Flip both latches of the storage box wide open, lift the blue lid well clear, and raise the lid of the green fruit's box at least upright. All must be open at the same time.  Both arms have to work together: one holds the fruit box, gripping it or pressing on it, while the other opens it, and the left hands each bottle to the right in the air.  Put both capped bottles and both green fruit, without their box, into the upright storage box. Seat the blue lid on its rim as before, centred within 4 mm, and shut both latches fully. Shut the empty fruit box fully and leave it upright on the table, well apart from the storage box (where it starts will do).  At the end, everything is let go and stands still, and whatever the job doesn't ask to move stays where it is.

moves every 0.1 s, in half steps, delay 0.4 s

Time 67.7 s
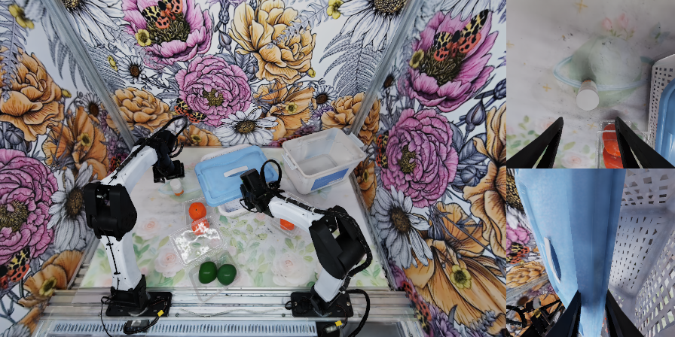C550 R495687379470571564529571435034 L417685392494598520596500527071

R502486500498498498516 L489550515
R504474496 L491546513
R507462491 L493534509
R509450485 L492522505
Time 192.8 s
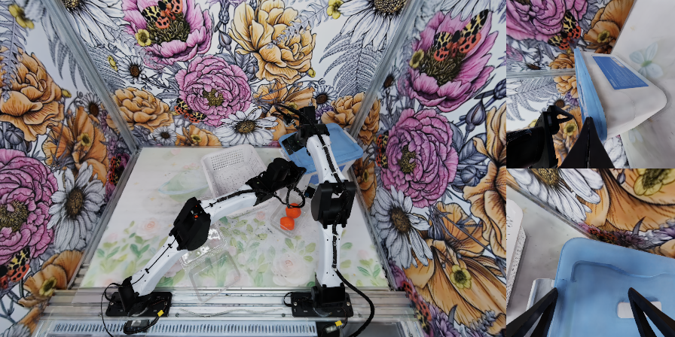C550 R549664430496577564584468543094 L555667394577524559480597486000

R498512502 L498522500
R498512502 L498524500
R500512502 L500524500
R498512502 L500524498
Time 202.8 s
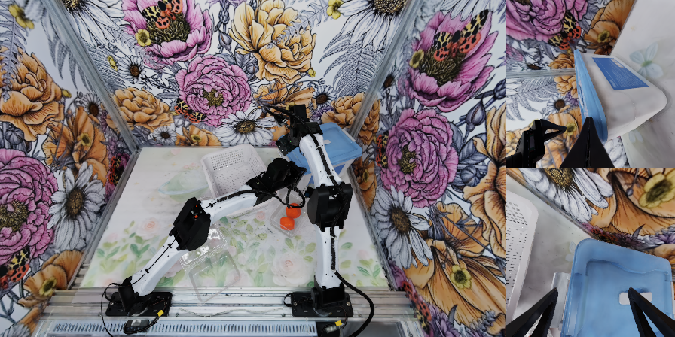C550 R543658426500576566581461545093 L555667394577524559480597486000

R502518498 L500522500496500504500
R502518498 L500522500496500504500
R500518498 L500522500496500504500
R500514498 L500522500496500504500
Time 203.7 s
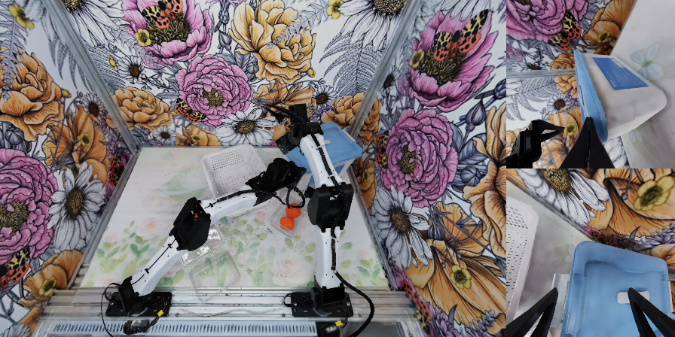C550 R543658426500576566581461544093 L555667394577524560480597486000

R453514495 L500522500496500504500
R474494501 L498522500496500504500
R499480506508504497500 L498522500496500504500
R509480507506506497500 L500524500496500504500
R509482505506504497500 L500524498496500504500
R505482506506504497500 L500524498496500504500
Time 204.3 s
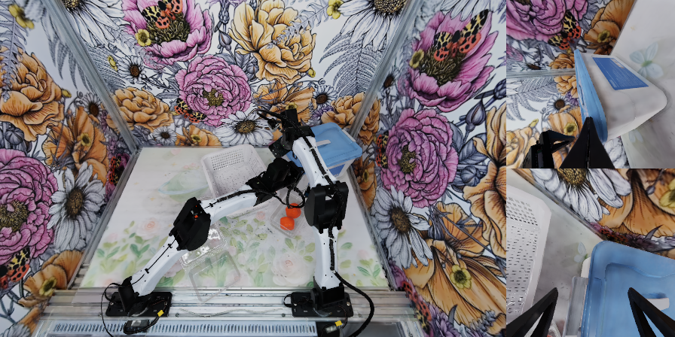C550 R535664424499578562580464548093 L555667394577524560480597486000

R502486504 L500522500496500504500
R500488502 L498524500496500504500
R500490502 L498522500496500504500
R500494500 L500522500496500504500
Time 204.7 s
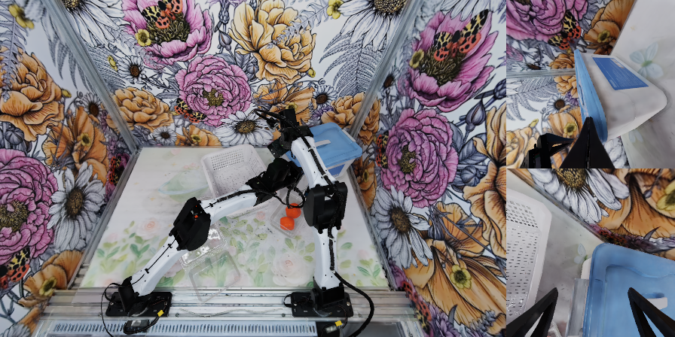C550 R535664424500578563581463546093 L555667394577524560480597486000

R500496500 L500522498496500504500
L500522498496500504500
L500524500496500504500
L498524500496500504500
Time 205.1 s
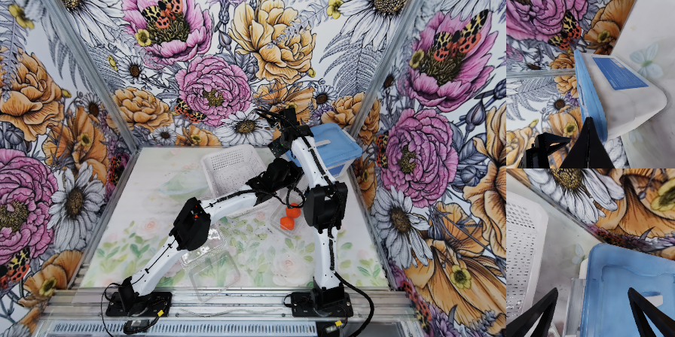C550 R536662425502577564581461544094 L555667394577524560480597486000

L498522500496500504500
L500522500496500504500
L500524500496500504500
L500522500496500504500
R502510500 L498522500496500504500
R506522499 L500524500496500504500
R506536499 L500524500496500504500
R508542497 L500522498496500504500
R510540501 L500522500496500504500
R512534503 L500522500496500504500
R510518503 L498522500496500504500
R506506501 L500522500496500504500
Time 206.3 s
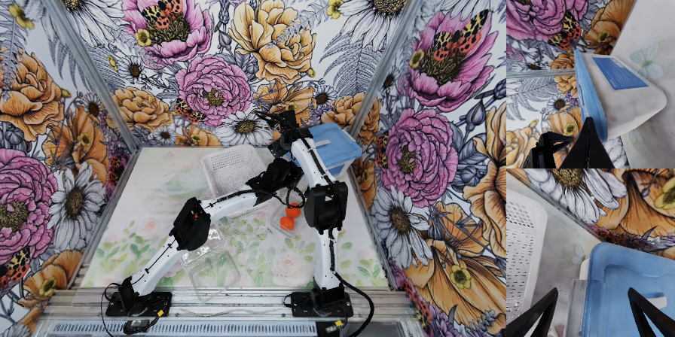C550 R536665425502577564581461544094 L555667394577524560480597486000

R510498503 L500524500496500504500
R517500504 L500522498496500504500
R522502504 L500524500496500504500
R522502504 L500522500496500504500
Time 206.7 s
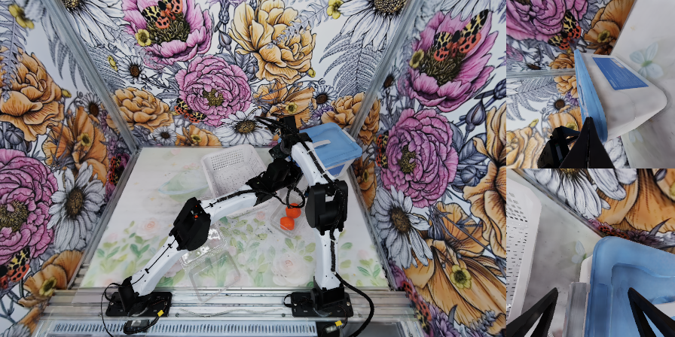C550 R537671425503577564581461544094 L555667394577524560480597486000

R517494504 L498524500496500504500
R510486503 L500522500496500504500
R508482503 L500524500496500504500
R512486503 L500524498496500504500
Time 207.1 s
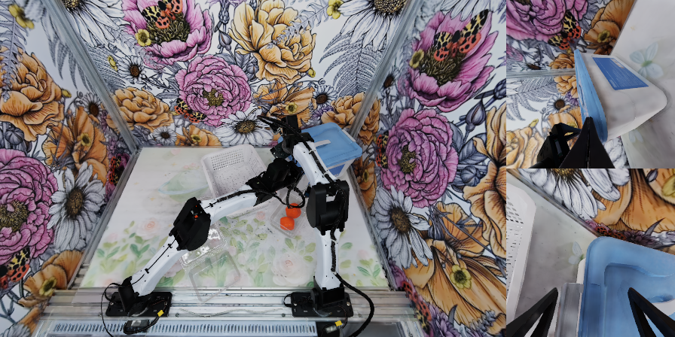C550 R540670426503576565582461542094 L555667394577524560480597486000

R518498502494498499500 L500522500496500504500
R520508500492498497500 L500524500496500504500
R520522500488496497500 L498524500496500504500
R518532500486496497500 L500522500496500504500
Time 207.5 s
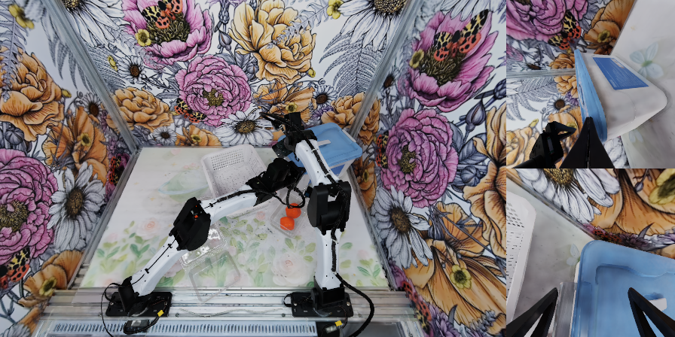C550 R541664427501574567582460542094 L555667394577524560480597486000

R514540501486496497500 L500522498496500504500
R508550499484496498500 L500524498496500504500
R502556498484496498500 L498524500496500504500
R498554498484494498500 L498524500496500504500
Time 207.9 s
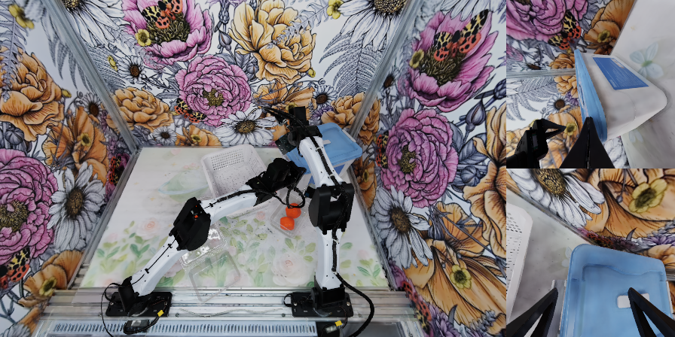C550 R544658428502572570582459540094 L555667394577524560480597486000

R498552498486496497500 L498524500496500504500
R498550500486496499500 L500524498496500504500
R500546500488496499500 L500524498496500504500
R500530498490498499500 L500524500496500504500
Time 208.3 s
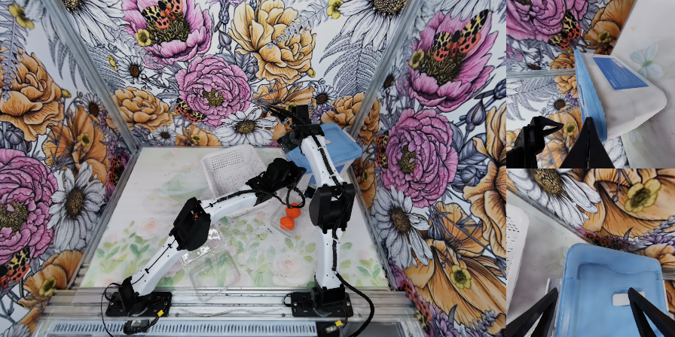C550 R545658428502572569582459540094 L555667394577524560480597486000

R502510498 L498522500496500504500
R500496498 L498522500496500504500
R500492500 L500524498496500504500
R500494500 L500524498496500504500
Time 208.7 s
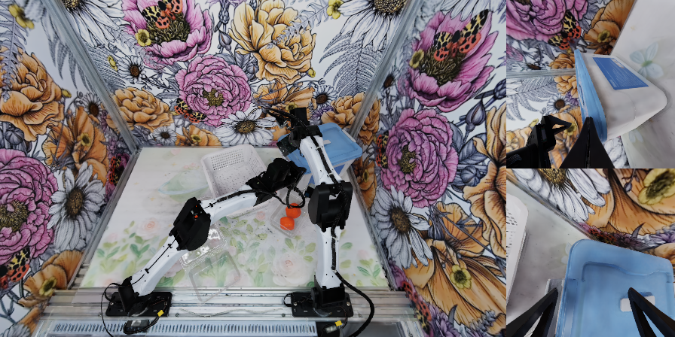C550 R545664428502576565581461544094 L555667394577524560480597486000

R500492500 L500524500496500504500
R500494500 L498524500496500504500
R500494500 L500522500496500504500
R500496500 L500524500496500504500
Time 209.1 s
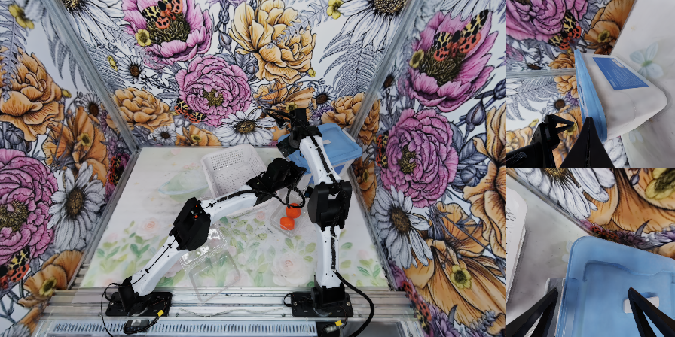C550 R545665428502577564581461545094 L555667394577524560480597486000

R500496500 L500524500496500504500
R500496500 L500522500496500504500
R500496500 L500522500496500504500
R494486501 L500524500496500504500
R486478499 L500524500496500504500
R459480492503500494500 L500522500496500504500
R440500486503500490500 L498522500496500504500
R442520482497500490500 L500522500496500504500
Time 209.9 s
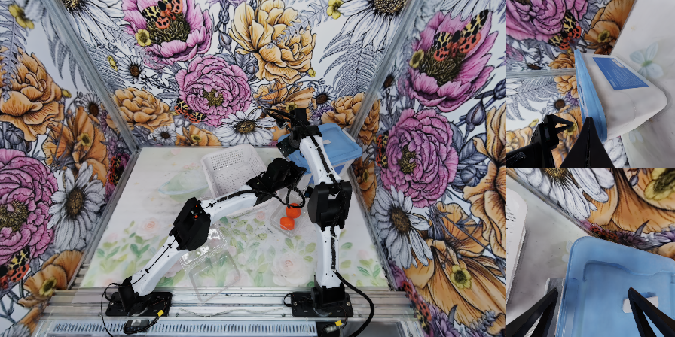C550 R545664428502577564581461544094 L555667394577524560480597486000

R462514486499502494500 L500524500496500504500
R494496497504506498500 L500522498496500504500
R510494499504508498500 L498524500496500504500
R512490499504508498500 L498524500496500504500
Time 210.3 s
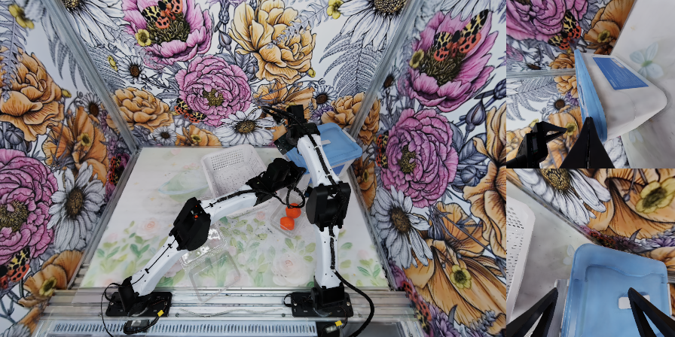C550 R540661427502575566579459545094 L555667394577524560480597486000

R510502501504506500500 L500524500496500504500
R510516501504506500500 L500524498496500504500
R508526501 L500524498496500504500
R509524505 L498524500496500504500
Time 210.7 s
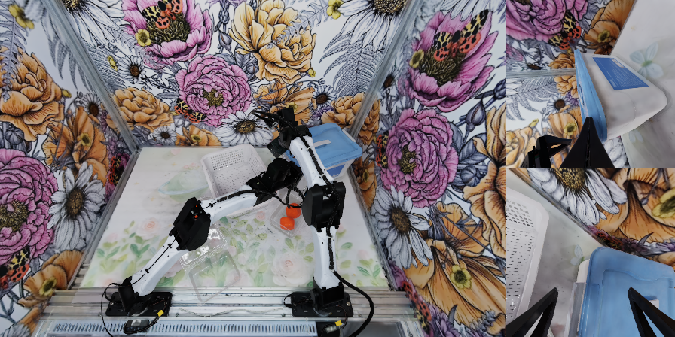C550 R535663426503576565578458547094 L555667394577524560480597486000

R507514507508502501500 L498524500496500504500
R507504509508500503500 L498524500496500504500
R505498510510500503500 L500524498496500504500
R503490508508500503500 L500524498496500504500
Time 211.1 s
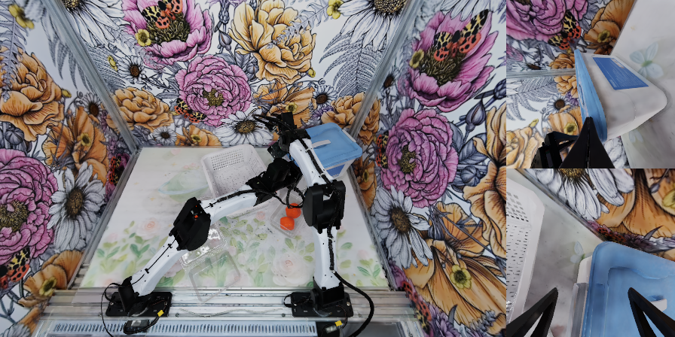C550 R536670425505578563578458546094 L555667394577524560480597486000

R505486508508500501500 L500524500496500504500
R509482509506500501500 L498524500496500504500
R509484507506500501500 L498524500496500504500
R513486507 L500524500496500504500
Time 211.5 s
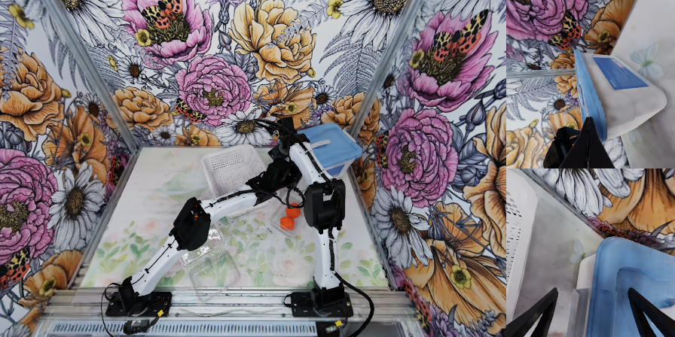C550 R537674426505577563578457545094 L555667394577524560480597486000

R513486509 L500524498496500504500
R509488505 L500524498496500504500
R504488504 L498524500496500504500
R498488504 L498524500496500504500
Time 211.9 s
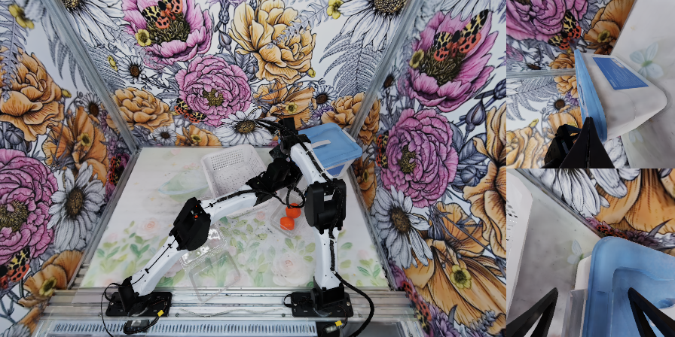C550 R539673427506576565579457544094 L555667394577524560480597486000

R496490502 L498524500496500504500
R496488502 L500522498496500504500
R496490502 L500524498496500504500
R496490502 L500522500496500504500
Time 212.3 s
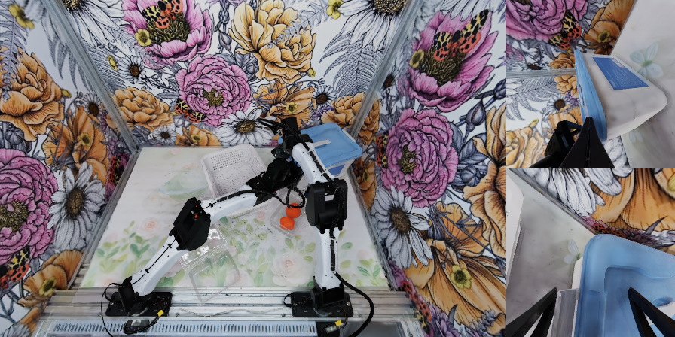C550 R541673427507576565580457542094 L555667394577524560480597486000

R496490500 L498524500496500504500
R498492500 L498522500496500504500
R498492500 L500524500496500504500
R500494500 L500524500496500504500
R500496500 L500522500496500504500
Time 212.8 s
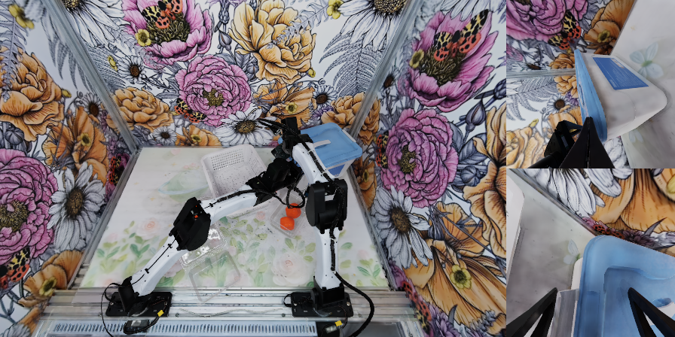C550 R541673428506575565579456543094 L555667394577524560480597486000

L500522500496500504500
L500524500496500504500
L498524500496500504500
R506496501 L500522500496500504500
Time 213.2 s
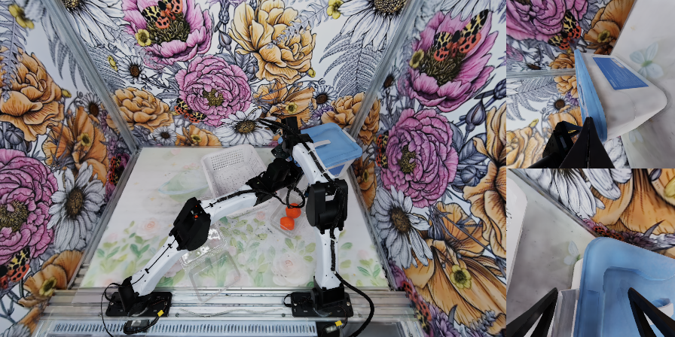C550 R540672428506575566579456543094 L555667394577524560480597486000

R510494501 L500524498496500504500
R512488501 L500522498496500504500
R512484501 L500524500496500504500
R512480501 L498524500496500504500
R514478501 L498522500496500504500
R516480500498500500500 L500524500496500504500
R520482500496500502500 L500524498496500504500
